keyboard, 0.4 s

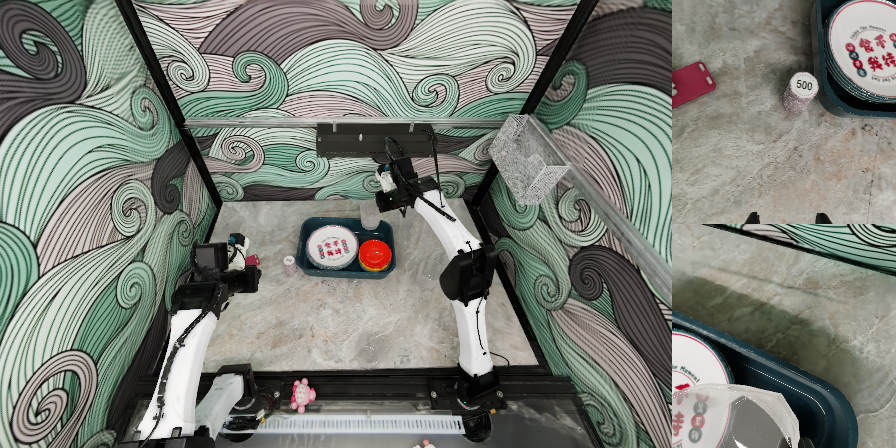R 156 677 665, -28 79 55, 93 8 36, 6. L -230 670 385, 19 74 64, 98 -18 -8, 29. Camera 884, 0 76 65, 100 0 0

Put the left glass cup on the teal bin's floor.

R> x6
